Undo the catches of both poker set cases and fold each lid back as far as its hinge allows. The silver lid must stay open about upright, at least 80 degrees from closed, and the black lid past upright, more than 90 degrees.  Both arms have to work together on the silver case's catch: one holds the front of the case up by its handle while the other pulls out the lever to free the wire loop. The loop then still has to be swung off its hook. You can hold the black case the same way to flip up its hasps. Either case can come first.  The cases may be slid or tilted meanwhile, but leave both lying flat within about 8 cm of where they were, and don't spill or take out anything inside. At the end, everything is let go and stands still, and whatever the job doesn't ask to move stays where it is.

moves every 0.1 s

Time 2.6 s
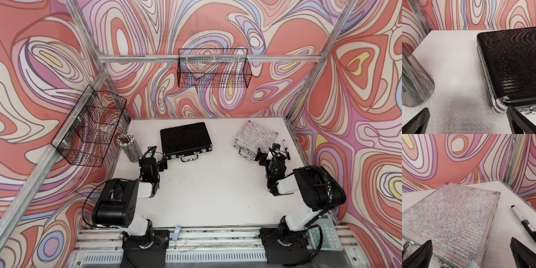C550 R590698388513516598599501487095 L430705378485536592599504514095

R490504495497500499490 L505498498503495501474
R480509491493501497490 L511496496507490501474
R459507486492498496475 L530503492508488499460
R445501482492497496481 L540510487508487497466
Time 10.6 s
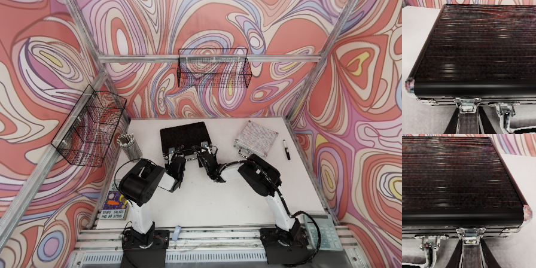C550 R502719394478545587597497526021 L456718382481546587597496523021

R525529460450499478500 L494532439434502495500
R525524458448499479500 L496524435429502491500
R520516464454499483500 L498515439429501488500
R516510470461500486500 L499506443430500486500
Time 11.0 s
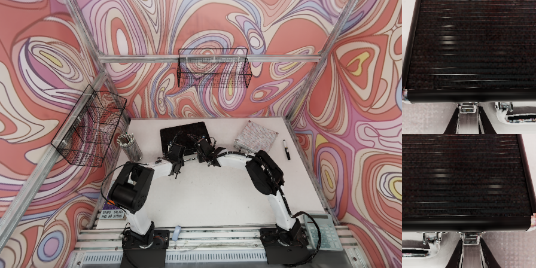C550 R502718392483575564596498527021 L456717380487577562597496525021

R511506479473501491500 L500501454437500486500
R506503488482501494500 L501498464446499487500
R504503492490501497500 L502499478464499491500
R502502495495501498500 L502498492481498494500
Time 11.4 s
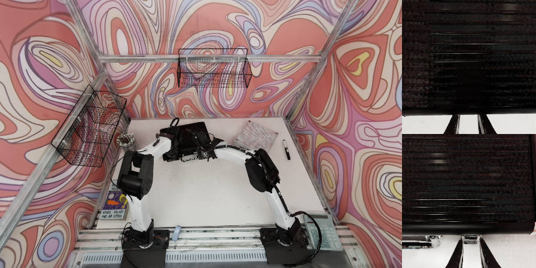C550 R502717391486584552596499527021 L456715378497597525597497526021

R501502496497501499500 L501499493491498496500
R501501496 L501500494495498497500
R502501496 L501500494497498498500
R502502496 L501500494497498498500
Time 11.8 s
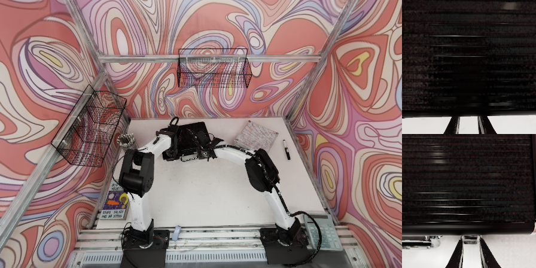C550 R502717391486584552596499527021 L457715378498598521596497526021

R502502496 L501500494497498498500
R501502496 L501500494497499498500
R502502496 L501500494497499499500
R502502496 L501500495497499499500
R502502496 L501500496
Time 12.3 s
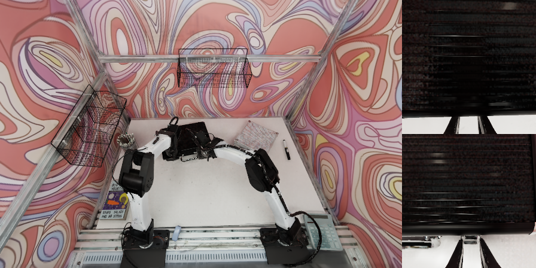C550 R502717391487585552596499527021 L457714378498598521596496526021

R502502496 L501501496
R502502496 L501501496
R502502496 L500501497
R501502496 L500501497
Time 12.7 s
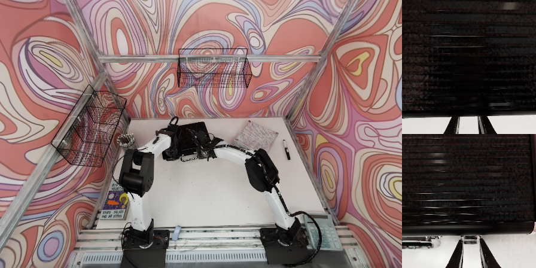C550 R502717391487585552597499526021 L457714378498598520596496526021

R501502497 L500501497
R501502497 L500501497
R501501498 L500501497
R501501498 L500501497
R501501498 L500501497
L500501498
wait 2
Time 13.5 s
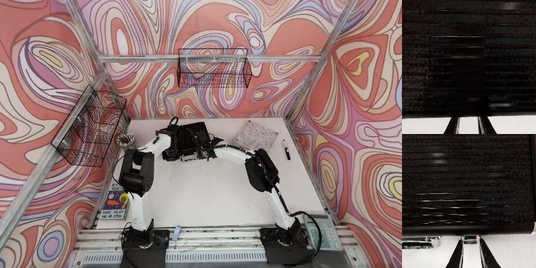C550 R502717391487585551597500526021 L457714378499598519596496527021

R501501500500500499514 L500500499500499500514
R501501500500500500513 L500500499500499500509
R500500501501500500509 L500500501501501500505
R497498504 L501500505503503500500
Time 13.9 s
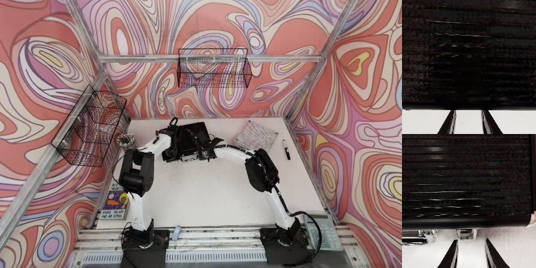C550 R504718389489587549597498526033 L457715376499599516595496531031

R496497504503499502500 L501500505503504500500
R497497505503500502500 L501500504503503500500
R496495505503500502500 L500500503502503501500
R499483501505501501500 L502492523520501504500
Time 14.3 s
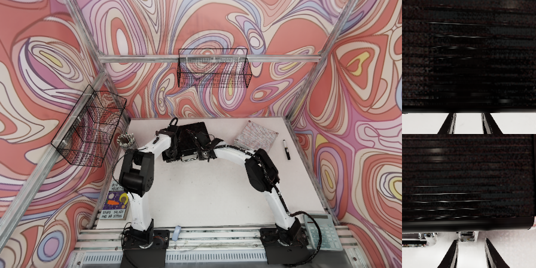C550 R504718389488586550597499526033 L457715376499598518595496529031

R504472496507502499500 L503483543539500506500
R527461492514512498500 L502474543552497509500
R546449490522521499500 L505462542560495509500
R568450487525529497506 L505459534560494508500
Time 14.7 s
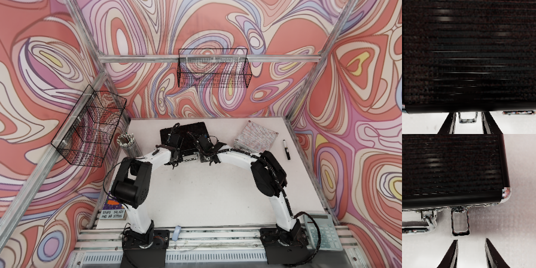C550 R510712384494580559598495517035 L457716380492585553597494525031

R582457488525534495506 L503460528558492507500
R582465490526536497505 L501464522553492505500
R582469488526536497500 L501465517549493504500
R580470486525535498500 L501466515543495504500
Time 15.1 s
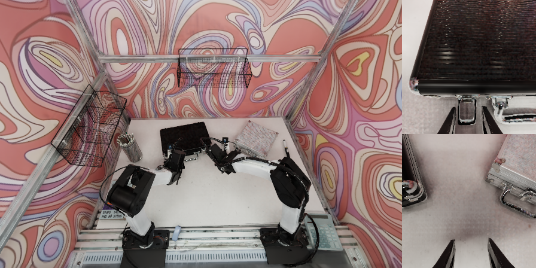C550 R535705378520566572598487484040 L457716380485556581597492524031

R576468485525534499500 L501469513538496503500
R566470487523530500500 L501480509529497504500
R558474488520526500500 L500488504523497505500
R546481490516521500500 L501492503516498505500
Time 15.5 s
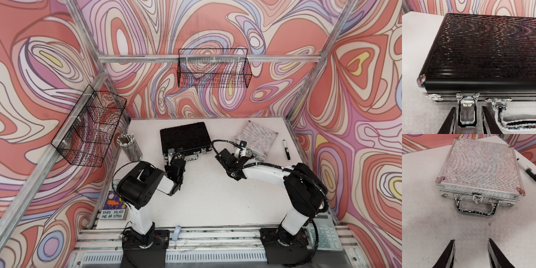C550 R552700375538553575591492459040 L456716380482538591597492523031

R537486490512517500500 L501496501511499505500
R524489494508511500500 L500496501507499504500
R515491496505507500500 L500499500503500503500
R510492498503504500500 L501498500502499502495
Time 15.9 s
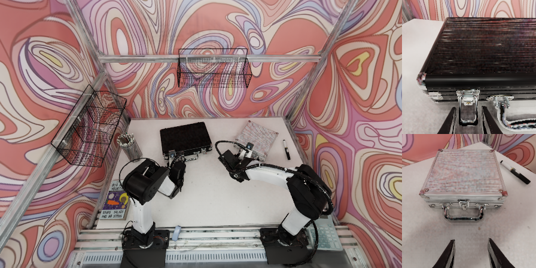C550 R559698374546548575585498448040 L456716380481533593598496522030

R509493498502503499500 L501498500502499501495
R509493497501502499500 L501498500502499500494
R508493498501502498500 L501498500502499500494
R508493498501502498500 L501498500502499500494
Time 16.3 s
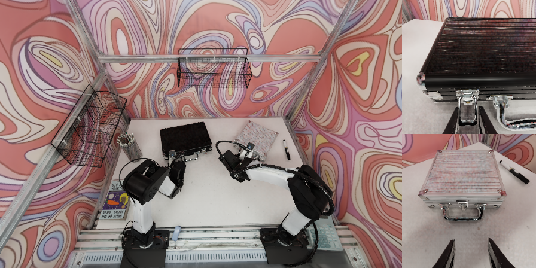C550 R560697373547547575585499447040 L456716380481532593598496522022

R507494498 L500499500502499500494
R505496499 L500499500502499500494
R503498499 L500499500502499500495
L500498500501499500495
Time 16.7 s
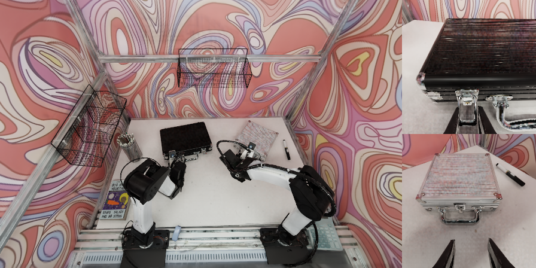C550 R562696373549546574584498446040 L456716380480531593597496522021

L495504491489500504507
L490509482476501508500
L489491483471501507500
L489474487470502505500
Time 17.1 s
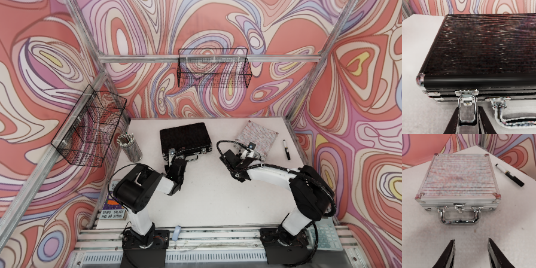C550 R562696373549546574584498446040 L456712379480542589597498523021

L490460497473502502500
L491453504476502500500
L491452512478502499500
L491448519481501497500
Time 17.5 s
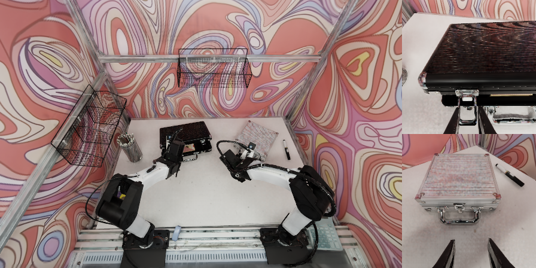C550 R562696373549546574584498446040 L454698382480556580597502523021

L491444529485501495500
L491444537489501494500
L490452544493501494500
L490459548496500494500
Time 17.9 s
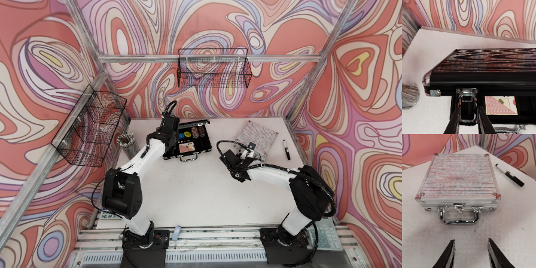C550 R562696373549546574584498446040 L451675398481563575597501524021

L491469548498500494500
L491475547499500494500
L492483540499501495500
L493488536499501495500
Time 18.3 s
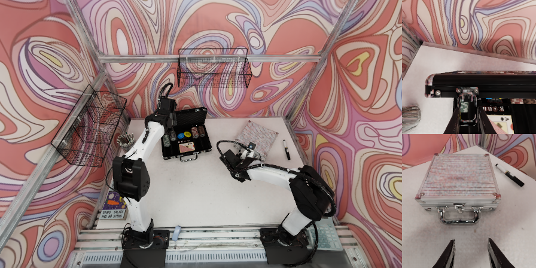C550 R562696373549546574584498446040 L448667413480562576597501524021

L494490529500501495500
L495490526501500495500
L498494515501501494514
L500496507501500494510
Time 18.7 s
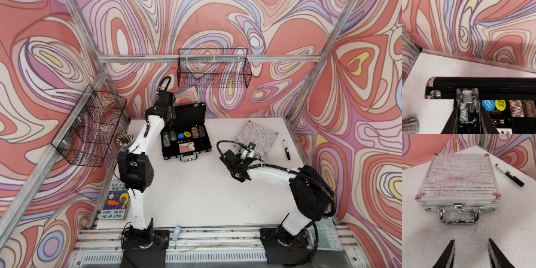C550 R562696373549546574584498446040 L446664422481561577597500525029

L500497502500501495506
L500496502500501495500
L500496502500501496500
L500496501500501496500
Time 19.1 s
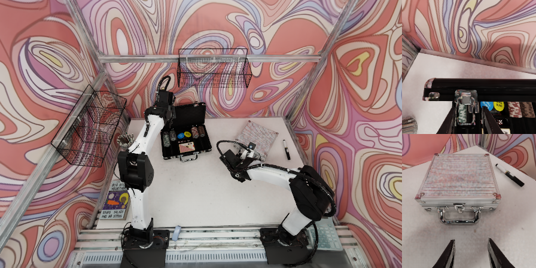C550 R562696373549546574584498446040 L446664423482561577597498524032

L501477515521499497500
L503459528542498498500
L502464522551498501500
L500460514555498504500
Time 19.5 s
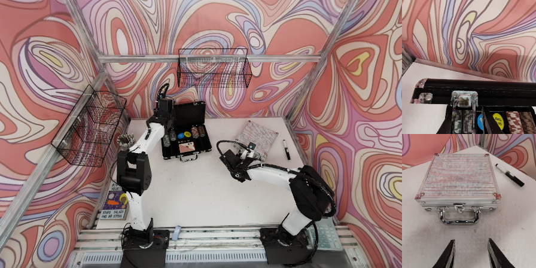C550 R562696373549546574584498446040 L445669427482543588597491524032

L494461518552498508500
L491463525549499510500
L488471537540499511500
L487494544529499511500
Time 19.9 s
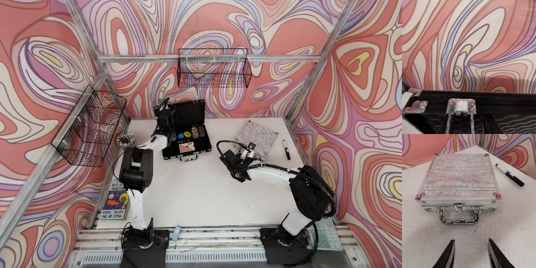C550 R562696373549546574584498446040 L444670437481508598598491520032

L484505543519499510500
L486503540515499508500
L491495532512500506500
L495492527511501505500
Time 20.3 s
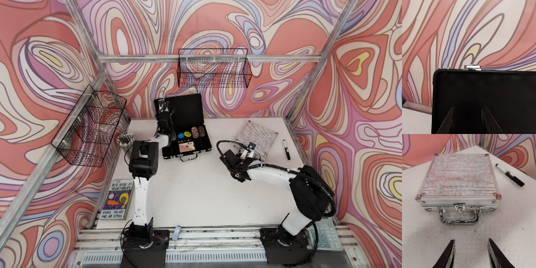C550 R562696373549546574584498446040 L438677449477498597597495523032

L498494520508501504500
L498498515505501504500
L499498508503501503500
L500496504503501503500
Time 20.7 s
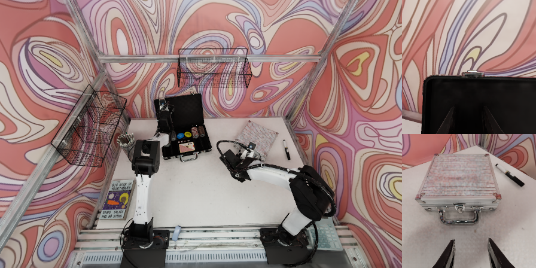C550 R562696373549546574584498446040 L437678454477493597597496522032

L501494502503501502500
L501494502503501502500
L502495501502501502500
L502496501
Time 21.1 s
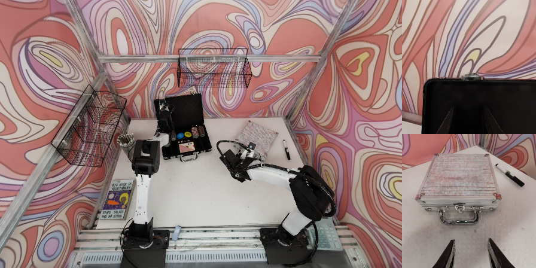C550 R562696373549546574584498446040 L437677455478492597597496522032

L501497501
L501498501
hold
hold
